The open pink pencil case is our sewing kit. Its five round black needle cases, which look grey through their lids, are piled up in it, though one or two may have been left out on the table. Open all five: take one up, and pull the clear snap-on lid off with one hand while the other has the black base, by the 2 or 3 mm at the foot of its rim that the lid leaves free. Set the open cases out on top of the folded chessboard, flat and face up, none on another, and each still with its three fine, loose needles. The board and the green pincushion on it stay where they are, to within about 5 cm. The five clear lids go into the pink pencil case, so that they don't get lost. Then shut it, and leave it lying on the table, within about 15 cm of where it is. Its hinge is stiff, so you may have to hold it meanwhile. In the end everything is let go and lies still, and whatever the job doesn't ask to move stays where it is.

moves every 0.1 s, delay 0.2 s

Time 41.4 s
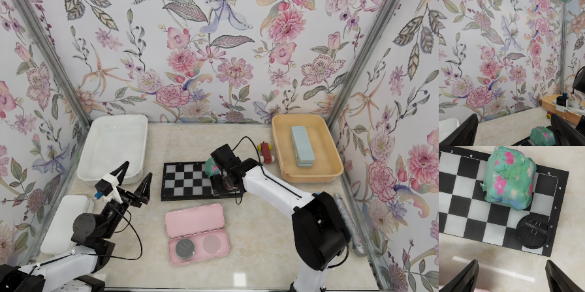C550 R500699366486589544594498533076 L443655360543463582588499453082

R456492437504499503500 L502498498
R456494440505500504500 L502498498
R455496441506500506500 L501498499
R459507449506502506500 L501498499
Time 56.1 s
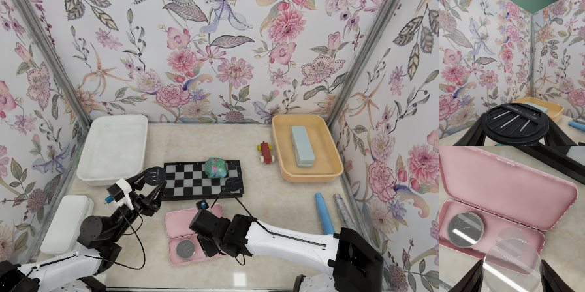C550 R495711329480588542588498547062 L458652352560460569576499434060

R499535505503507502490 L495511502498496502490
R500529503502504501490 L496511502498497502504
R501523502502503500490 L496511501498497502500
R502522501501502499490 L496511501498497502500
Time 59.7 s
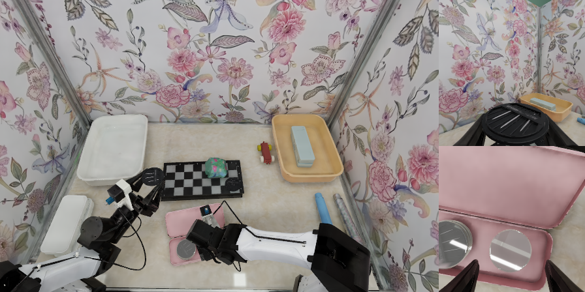C550 R496709332483588545591497541075 L457655353558463572578500437060

R516405528501468503500 L520499488500498500504
R515402525502464503500 L518500490500496500500
R510403520502462502506 L521500489500497500500
R507406516501461501506 L524499488501500500490
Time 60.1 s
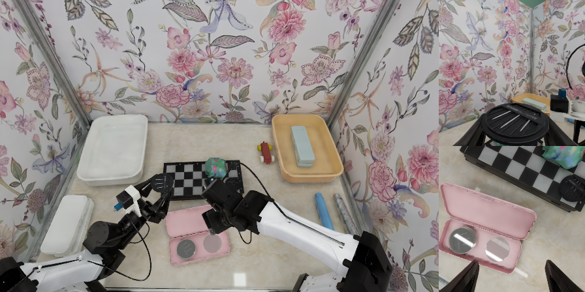C550 R502679346471587540580499560076 L467656346561463570575499434060

R488419507500470500500 L537495486502512500490
R474431497498479499500 L549490484502524498504
R465457479498486499500 L555485496503520497500
R465477468498491500500 L558483503503515496500
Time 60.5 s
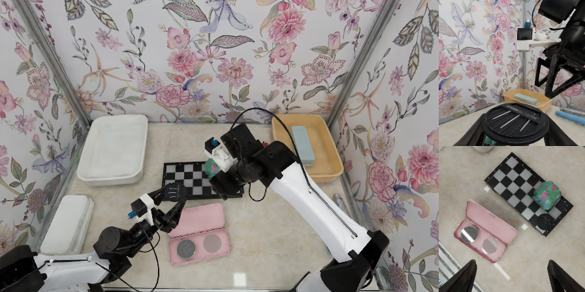C550 R498653354462586534564498577080 L479659343570467563567500426060

R479492468498495500500 L544481505503508496490
R487492481 L528478504503504496490
R493488496503502504500 L512476501503502496504
R496487502504503505500 L507477500502501498500
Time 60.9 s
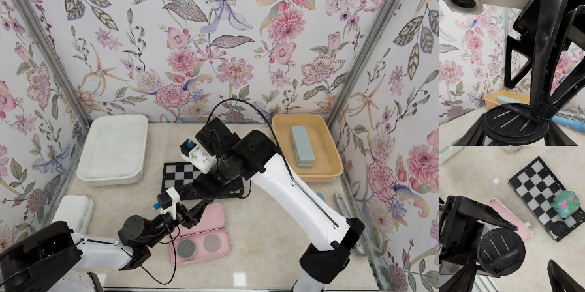C550 R490653344463590525557500582080 L492656344575465556560500420060

R496487502504502505500 L505485500
R495487502504501505500 L503488499500501499490
R495487501504500506500 L503491500
R495487501504500505500 L504492500500501499504
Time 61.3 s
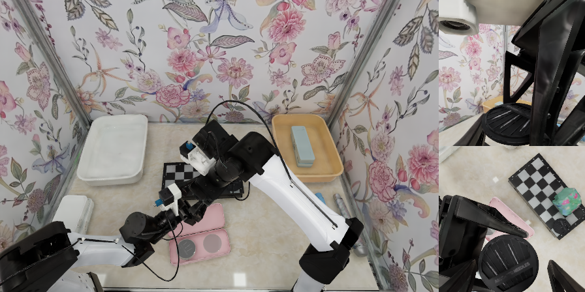C550 R491653344464590526559500581080 L492653345575463555559500419060

R495487501504500505500 L503492500
R495487501504500506500 L503491500
R496487502504500505500 L503492499500501499490
R498488501504500504500 L502494499
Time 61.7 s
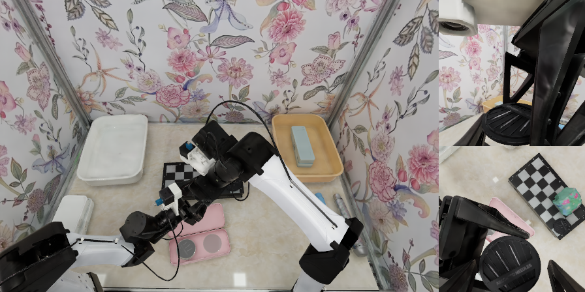C550 R490653344463589527559500580080 L493652345575463555559500419060

R500489500503500503500 L501497499500500500504
R501491499502500503500
R501493500
R501496500 L499500500500500500490
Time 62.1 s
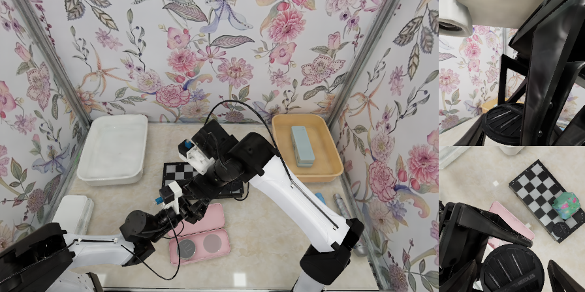C550 R489651345461588529559500581080 L494651345575463554559500419060

hold
R500502501 L499499500501500500504
R500503501
R500503501
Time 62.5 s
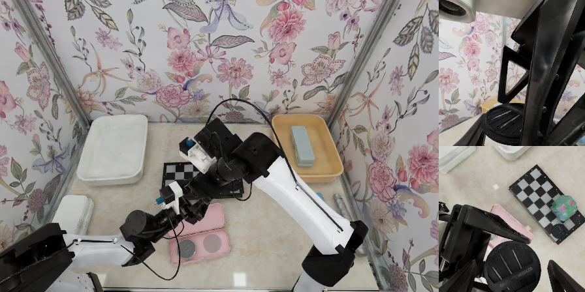C550 R489650344460586530559500581080 L494651345575463554559500419060

R501503501 L500500500500500500490
R500503501
R500503500 L500500500500500500504
R500503500
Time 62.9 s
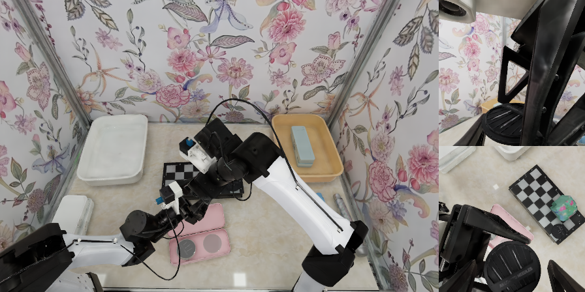C550 R489650344460586530559500581080 L494651345575463554559500419060

R500503500
R500503500 L500499500501500500490
R500503500
R500503500 L500499500500500500504
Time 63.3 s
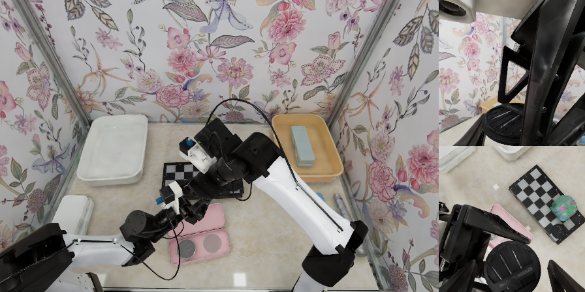C550 R489650344460586530559500581080 L494651345575463554559500419060

R500503500
R500503500
R500503500 L500499500500500500490
R500502500
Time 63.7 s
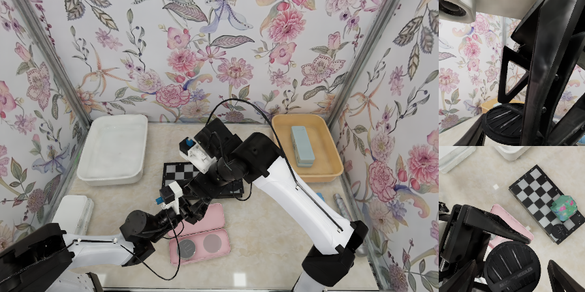C550 R489650344460587530559500581080 L494651345575463554558500419060

R500502500 L500499500500500500504
hold
hold
L500501500500500500490
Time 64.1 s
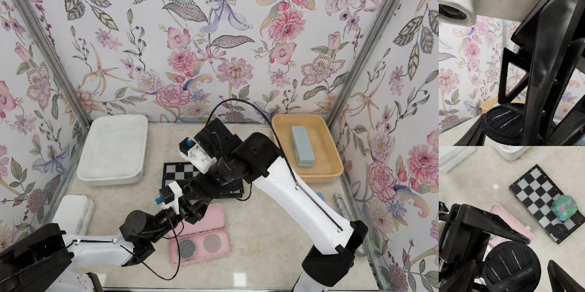C550 R489650344460587530559500581080 L493650344575463554558500419060

hold
R500501500500500499468 L500501500500500500504
R500501500500500499468
R500501500500500500483
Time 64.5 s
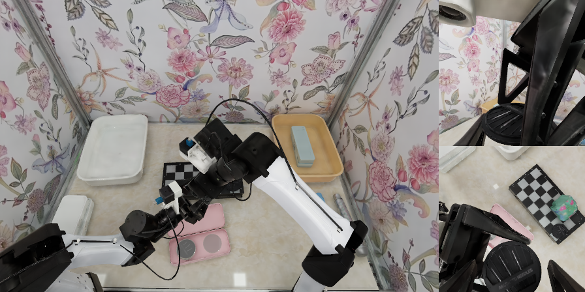C550 R489650344460587530559500581065 L493650344575463554558500419060

R500500500500500500490 L500501500500500500490
R500501500500500500490
R500501500500500500490 L500501500500500500504
hold
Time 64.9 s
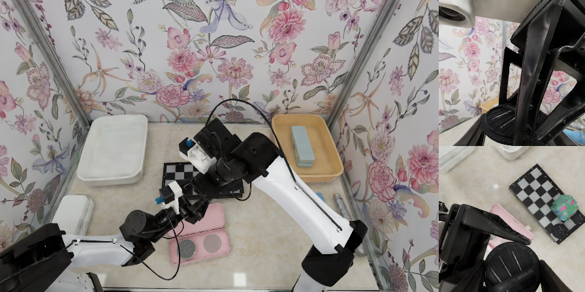C550 R489650344460587529559500581060 L493650344575463554558500419060

hold
L500500500500500500490
hold
L500500500500500500523
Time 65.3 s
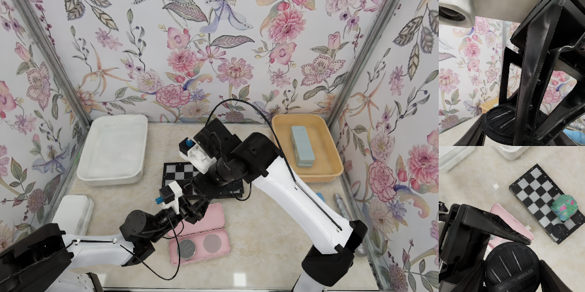C550 R489650344460587529559500581060 L494650344575463554558500419060

L500500500500500500523
R500498500 L500500500501500500516
R499495500
R499495501
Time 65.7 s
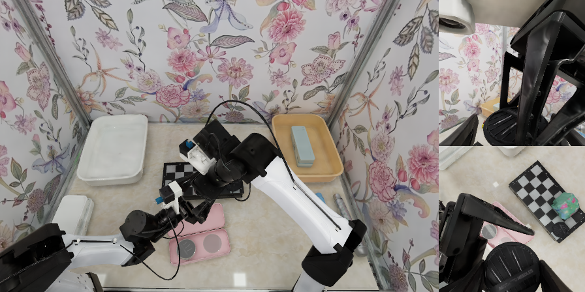C550 R489652344461588529559500580060 L493650344575463554558499419082

R500495501 L501502500
R500490501 L500509500
R500486501 L499516500
R508487506 L488518494
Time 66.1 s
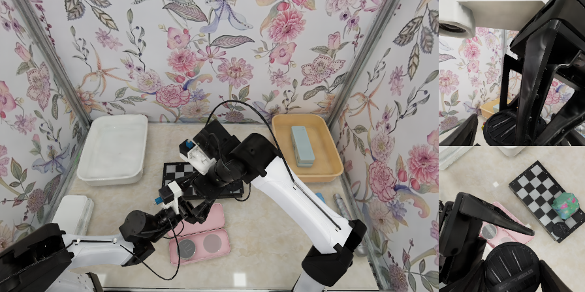C550 R489651344461587529559500580060 L493650344575462554558500419082

R517494511 L476517488
R533514523498499497490 L450508492
R542526532498498498490 L429497498
R527548537498503499490 L429492509501497497500
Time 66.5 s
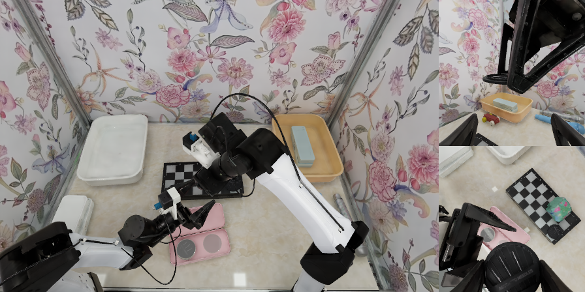C550 R494648349460586532562499579060 L488657343576466554558501419082

R505556539501508501490 L446499513499498498500
R476559542504516504490 L470510513495498501500
R464558549507525504490 L481516511493495502500
R457559556507532504490 L483513508494492501500
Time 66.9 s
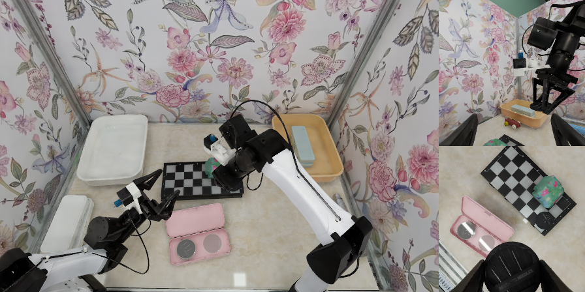C550 R501671362469590531572500570060 L464652349568459561567502426082

R456565558506536503490 L480509509496489501500
R464563553505537503490 L477510512496486501500
R472558546506536503490 L476511514495485501500
R481545534506526503490 L483511511495488501500
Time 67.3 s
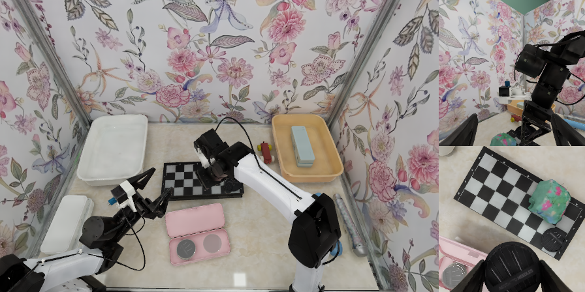C550 R489694376482590540590499545060 L460652351563459566572501431082

R486535526507517504490 L488511508496492501500
R491528518507509504490 L493511506496495501500
R495531511505505502490 L494511504496496501500
R497532505502502500490 L495511504496497501500
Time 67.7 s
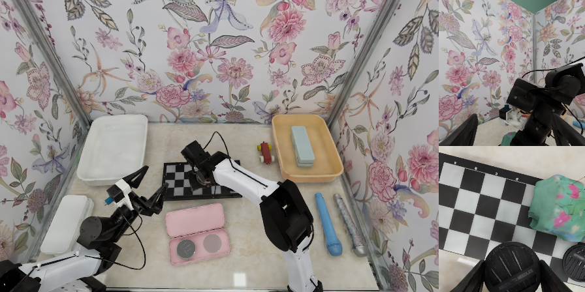C550 R485705382486588546596500529060 L458652352559459569576501435082

R498529503 L495511504496497501500
R499523502 L496509503497498501500
R499519502 L498505502
R500516501 L499503501
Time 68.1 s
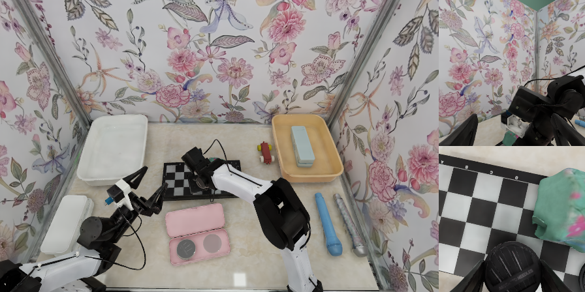C550 R484713383486587547596500528060 L457654353558461572578500437082

R501514500
R502512499
R502510499
R502511498
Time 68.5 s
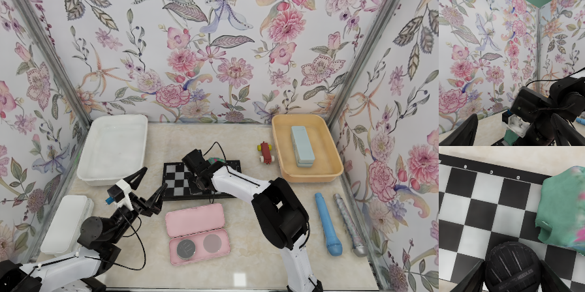C550 R484714384485586548596501528060 L456655353558462572578500437082

R503510498
R502507498
R500502499
R500502499
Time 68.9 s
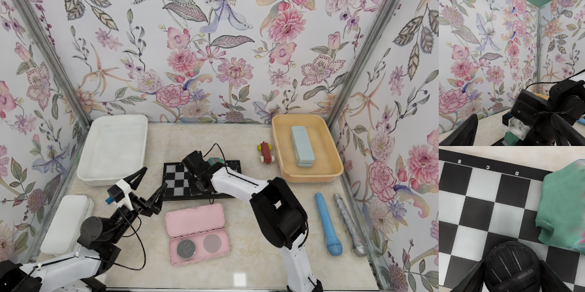C550 R484716384487587548596500527060 L456655353558462572578500437082

R500502499
R500502499
R500502499
R500502499
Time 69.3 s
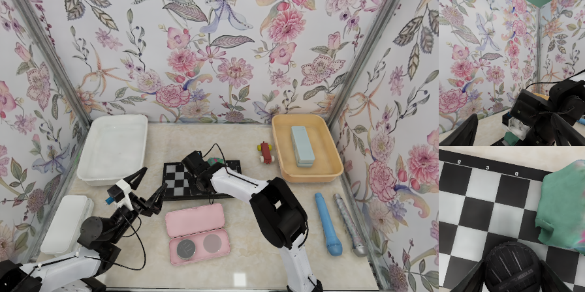C550 R484716384487587548596499527060 L456655353558462572578500437082

R500502499
R500502499
R500502499
R500502499
R500502499500500500514
R500502499500500500513
R500502498499500500509
R501502498
R501502498
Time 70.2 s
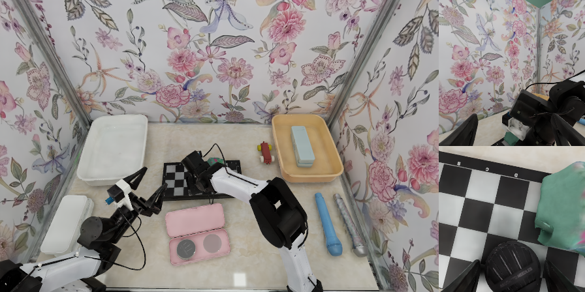C550 R484716384487586549596499527071 L456655353558462572578500437082

R501502498
R500491498 L493500504500497500500
R500479498 L486500507500494500500
R500464497 L475500513500489500500
R498449498 L467499516500487500500
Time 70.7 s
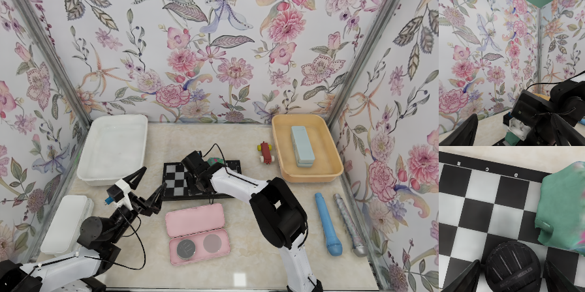C550 R485716384488587547596499527071 L454655354556462574580500440082

R495438492502499502500 L470499515500488500500
R493433482503499503500 L478499511500491500500
R490437455504497503505 L491499504500496500500
R487438435505496505505 L496499502
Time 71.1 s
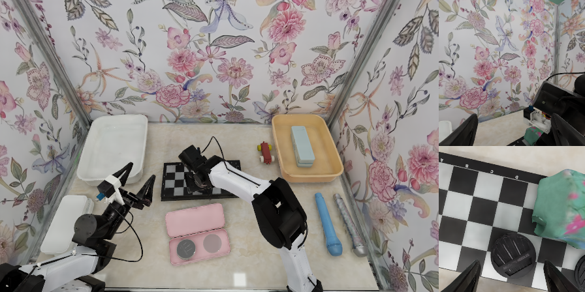C550 R483707379490590543596496529072 L444655360545462581587500451082

R486452421506496505500
R488470418505497505500
R490490422505498504500
R490500427505499504500
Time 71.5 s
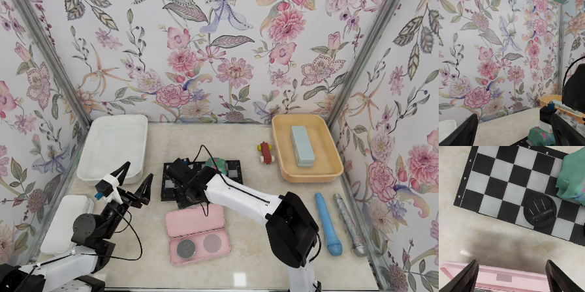C550 R477699355485589543592497538076 L444655360545462581587500452082

R489511441506502506500
R487517454506504509500
R489512476507506511500
R488504491507507512500
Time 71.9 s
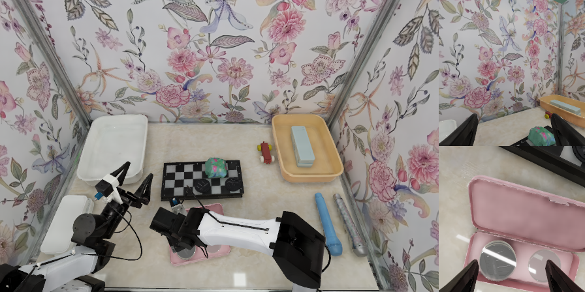C550 R475712326488591540589492545076 L444655360544462581588499452082

R487491504507507512500
R488486509506505510500
R491485509505504508500
R494486508504503506500
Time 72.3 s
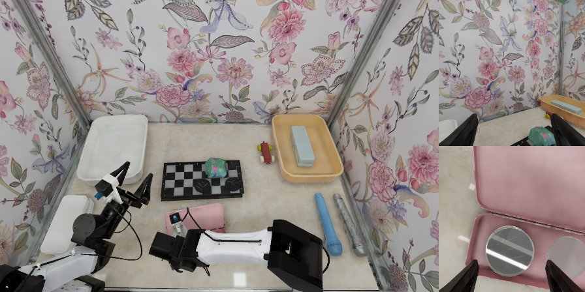C550 R474715324485589542591496542076 L444655360544463581588499452082

R495486508504502505500
R496487508504502504500 L501498500
R496487507504502504500
R497488505503502504500
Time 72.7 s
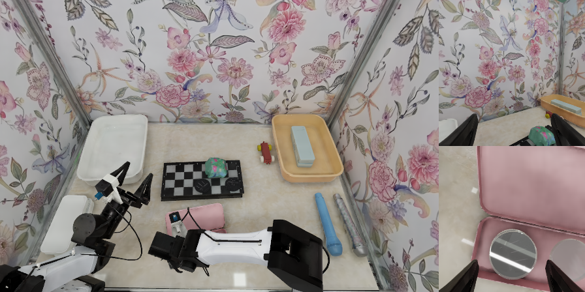C550 R473715324484588544591497540076 L444655360544463582588499452082

R497489504502501504500
R497490503501500503500
R498491501
R498495500
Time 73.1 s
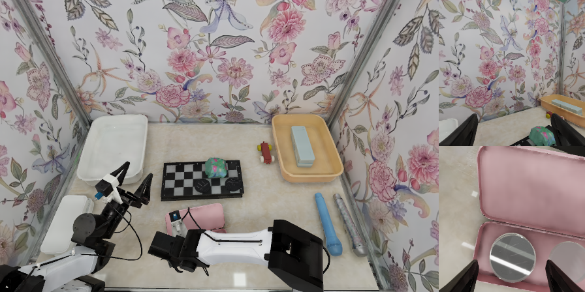C550 R473713325482587546592498539076 L443655360544463582588499453082

R499497500
hold
hold
hold
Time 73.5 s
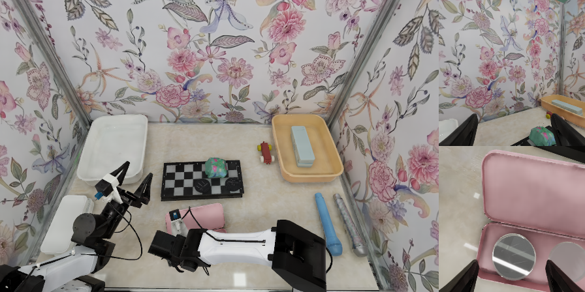C550 R472712325482587546592498539076 L443655360544462582588500453082

hold
hold
hold
hold
hold
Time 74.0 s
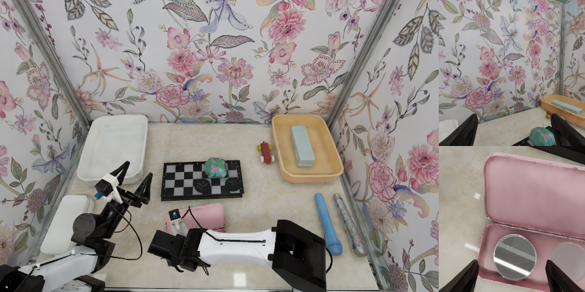C550 R472712326481587546592498540076 L443655360544462582588500453082

R502508500
R504516501
R504522501
R505529501
R504527501
R502526501
R502523501
